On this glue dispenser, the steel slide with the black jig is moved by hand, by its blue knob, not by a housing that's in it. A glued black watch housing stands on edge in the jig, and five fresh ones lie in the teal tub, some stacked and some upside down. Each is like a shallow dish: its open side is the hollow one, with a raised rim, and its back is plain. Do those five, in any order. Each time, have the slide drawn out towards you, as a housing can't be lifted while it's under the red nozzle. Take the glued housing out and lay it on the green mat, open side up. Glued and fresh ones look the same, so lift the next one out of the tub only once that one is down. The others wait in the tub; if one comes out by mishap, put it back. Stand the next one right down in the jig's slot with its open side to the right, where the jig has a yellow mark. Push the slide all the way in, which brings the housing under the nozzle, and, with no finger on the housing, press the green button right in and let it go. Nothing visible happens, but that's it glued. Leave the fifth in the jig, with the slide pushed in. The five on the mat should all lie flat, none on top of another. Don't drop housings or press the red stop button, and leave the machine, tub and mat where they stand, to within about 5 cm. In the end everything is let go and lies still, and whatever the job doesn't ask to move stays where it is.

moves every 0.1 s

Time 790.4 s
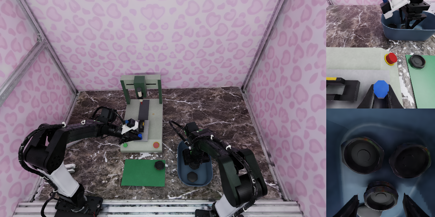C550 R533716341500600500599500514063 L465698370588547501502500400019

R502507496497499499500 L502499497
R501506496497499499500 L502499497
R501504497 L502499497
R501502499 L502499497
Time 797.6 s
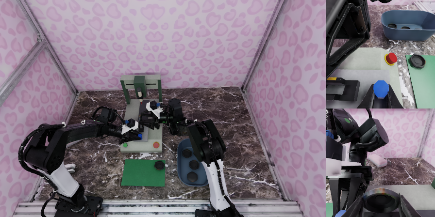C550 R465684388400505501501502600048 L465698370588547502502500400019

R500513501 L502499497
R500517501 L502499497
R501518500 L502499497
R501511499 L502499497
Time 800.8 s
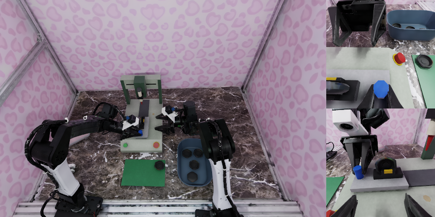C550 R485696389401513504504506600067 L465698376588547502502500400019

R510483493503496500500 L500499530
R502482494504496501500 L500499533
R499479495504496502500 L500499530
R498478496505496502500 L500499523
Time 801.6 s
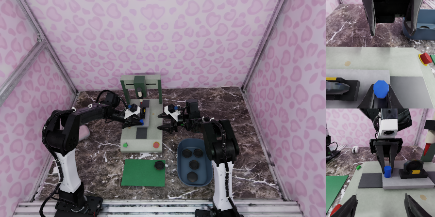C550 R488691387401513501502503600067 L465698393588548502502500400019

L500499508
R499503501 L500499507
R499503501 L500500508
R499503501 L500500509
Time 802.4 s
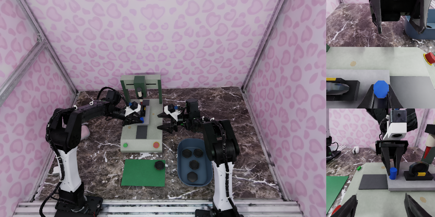C550 R487691387401513501501502600067 L465698396587549501501500400019

R500503501 L500500504
R500504501 L500499504
R500504501 L500499504
R500504501 L500499504
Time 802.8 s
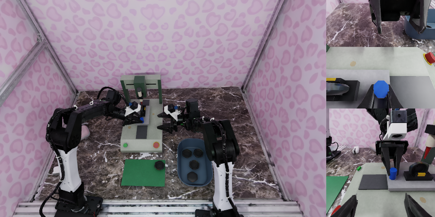C550 R487691387401513501501501600067 L465698396587549500501500400019

R500504501 L500499504
R500504501 L500499504
R500503501 L500499504
R500504500 L500500504
R501503500 L500500504
R500502500 L500499504
L500499504
L500499504
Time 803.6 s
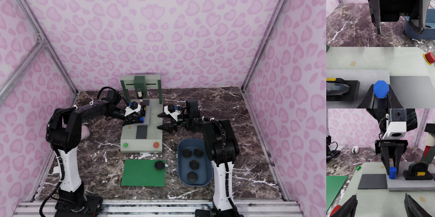C550 R487691388401513501501501600067 L465698396587549500501500400019

L500500502499500497517
L500500500499500497517
L491492501500500498511
L481485502
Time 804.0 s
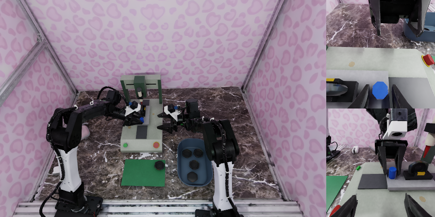C550 R487691388401513501501502600067 L466698395588548499501496400034

L474481498501495501500
L469478494501489502500
L472480487500483504500
L478484484499479507500
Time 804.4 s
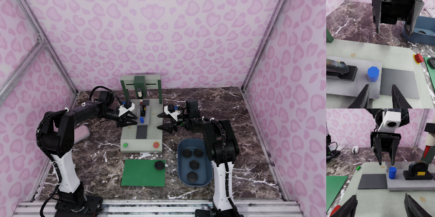C550 R487691388401513501501502600067 L458693391587549505511490401034

L481490489499476509500
L480495494499473510500
L481499495499472510500
L482500495499471510500
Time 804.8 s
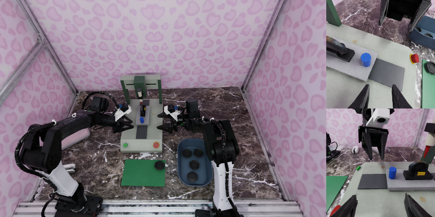C550 R487691388401513501501502600067 L454692384580557520534485407034

L483500495499471510500
L483500496500470510500
L483501496500470511500
L482502495499469511500
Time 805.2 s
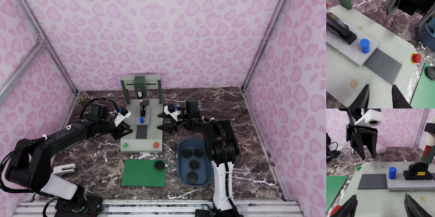C550 R487691388401513501501502600067 L452693378568565534557483419034

L482504495499468511500
L481506494499468511500
L480507493499468511500
L479508492498467511500
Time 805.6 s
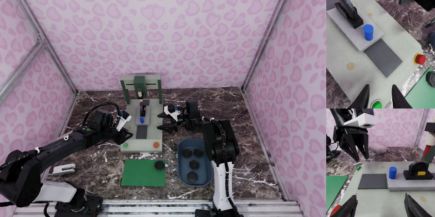C550 R487691387401513501501502600067 L452694372552573545576485436034

L477509490498467511500
L476509489497466512500
L474510488497466512500
L474509488497466512500
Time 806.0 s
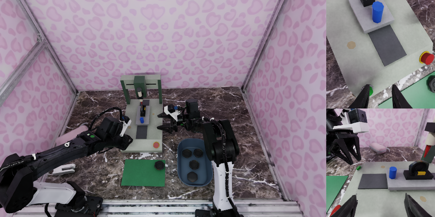C550 R487691387401513501501502600067 L451697365533581549590488458034

L473510491499467511500
L475509495500470510500
L477507500502474509500
L480507506503481508500
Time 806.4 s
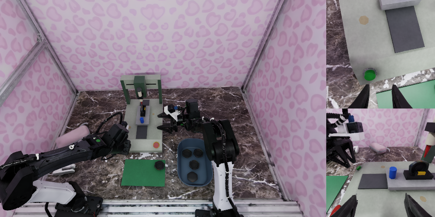C550 R487691387401513501501502600067 L448702360515586549598493481034

L484504511505488506500
L487502514506492505500
L489502513507495504500
L491503513507496504500
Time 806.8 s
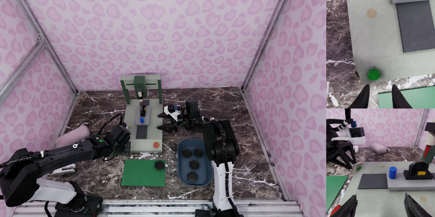C550 R487691387401513501501502600067 L447704360511587548599495487034

L491505513507496503500
L490506512506497504500
L489504510506497504500
L489501509506497504500
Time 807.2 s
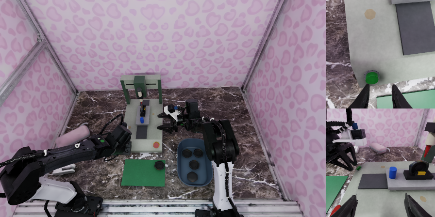C550 R487691387401513501501502600067 L448705361511586549599494487034

L489500509506497504500
L488501508506497505500
L488501508506498505500
L489500507505498504500
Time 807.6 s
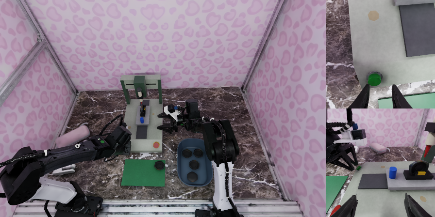C550 R487691387401513501501502600067 L446706361509585551599496489034

L493498506504499503500
L496497505503500502500
L499497502
hold
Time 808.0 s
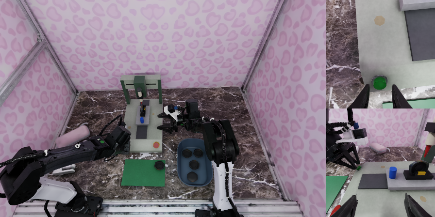C550 R487691387401513501501502600067 L445706363507584554599499490034

hold
hold
hold
L500499499500500499465
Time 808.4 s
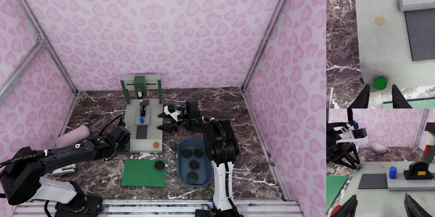C550 R487691387401513501501502600067 L445705363507584554599499489024

L501499499500500499465
L500500499499500500486
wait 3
L500504499
L500506499497499502500
L500508499496499503500
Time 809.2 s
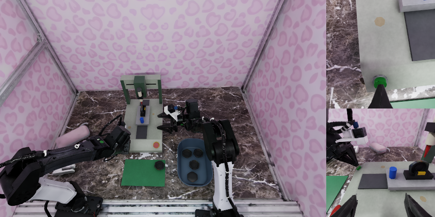C550 R487691387401513501501502600067 L445706363506584554599500489000

L500511499496499504500
L501510500496499503500
L502507501497499502500
L501506501498499502500
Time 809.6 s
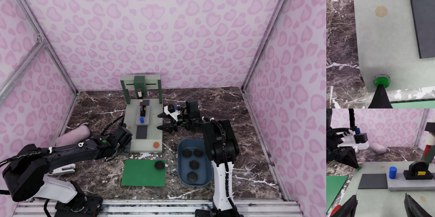C550 R487691387401513501501502600067 L444709362503586551599503489000

L501508500497499502500
L500510499497499503500
L500513498496499503500
L499513498496499503500
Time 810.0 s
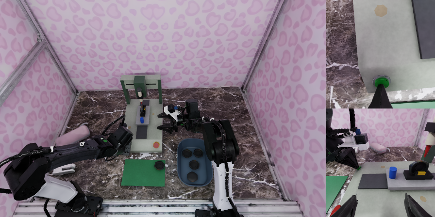C550 R487691387401513501501502600067 L444709362502587550599504489000

L499513498496499503500
L500513498496499502500
L499513498497499502500
L500513498497499502500
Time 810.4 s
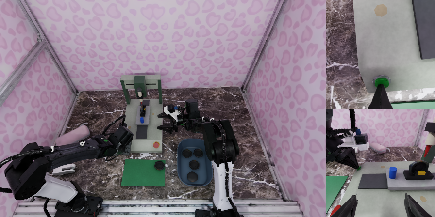C550 R487691387401513501501502600067 L444709362502587550599504489000

L500513498497499502500
L500513498497499502500
L500513498497499501500
L500513498496500501500
L501500498498500499540
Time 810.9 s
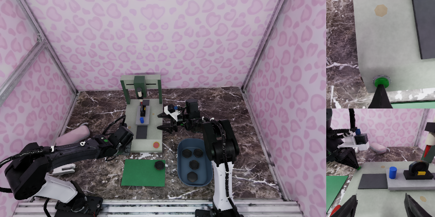C550 R487691387401513501501502600067 L444709362502587550599504489007

L502488497500500498540
L501475499503501496526
L501462501505502495500
L506459510508509492500
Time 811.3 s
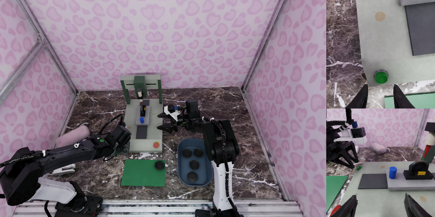C550 R487691387401513501501502600067 L444703362506585552599501488039

L508464516508516491500
L509477519507523492500
L513483521507528492500
L517486521508531491500
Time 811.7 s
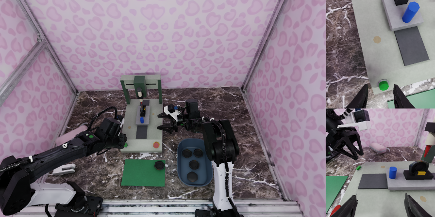C550 R487691387401513501501502600067 L443696368520581555596495473039

L519487520509532491500
L521487519509533490500
L523488519510534490500
L524489519509535490500
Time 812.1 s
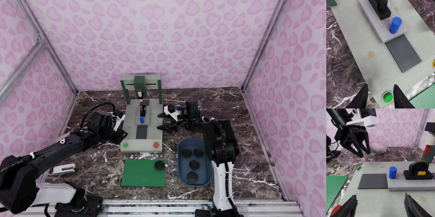C550 R487691387401513501501502600067 L444695374539576552586491449039

L525485521511535489500
L527480523512535488500
L527477524514535487500
L527479522514534487500
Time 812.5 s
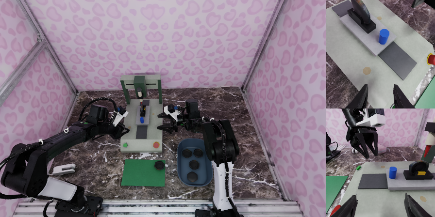C550 R487691387401513501501502600067 L447694381557570542568488428039

L526482521513534487500
L526484519512534487500
L525484519512534487500
L523486515511533487500
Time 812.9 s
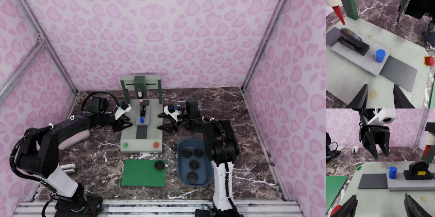C550 R487691387401513501501502600067 L452692390573561530544491411039

L521489512510533488500
L521492510508533488500
L520494509507533488500
L522501503505527488500
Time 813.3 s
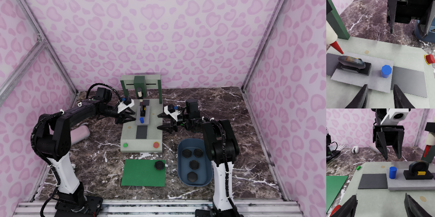C550 R487691387401513501501502600067 L457691398583554513517498401039

L521507495503521490500
L517506489500514491500
L516505491499510493500
L518503494500507493500
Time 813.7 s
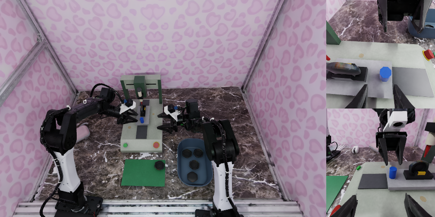C550 R487691387401513501501502600067 L459694397586551505506499400039

L519504495499505494500
L515503496499504494500
L513505496498503494500
L511508495496503494500
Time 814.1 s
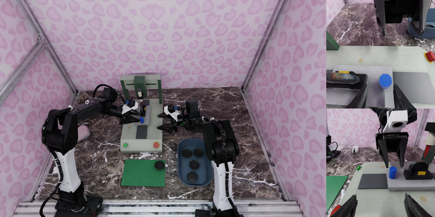C550 R487691387401513501501502600067 L462694397586550505504503400039

L512511494495503495500
L514512493495503495500
L514511493495503495500
L511509493495502495500
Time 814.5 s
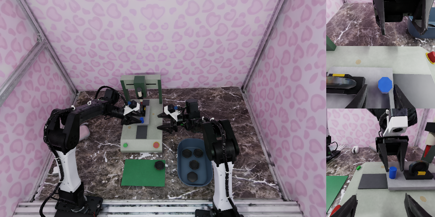C550 R487691387401513501501502600067 L464697397586550504503503400039

L509506494496502495500
L507505494496502496500
L507504494496502496500
L507503494496502496500
